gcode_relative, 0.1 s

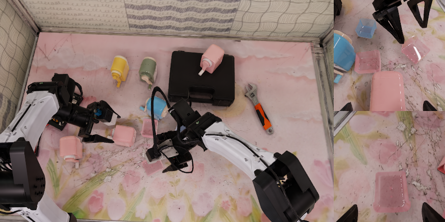R 230 47 69, -34 60 -72, 87 49 -1, 75. L 310 199 118, -11 -78 -62, -99 14 -1, 77. Camera 77 22 911, 35 1 -94, 5 -100 0

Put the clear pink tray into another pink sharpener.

T1 G91 G1 X1.0 Y0.0 Z-2.4 A-0.2 B0.0 C-0.2 S75.7
T2 G91 G1 X0.0 Y0.0 Z0.0 A0.0 B0.0 C0.0 S76.2
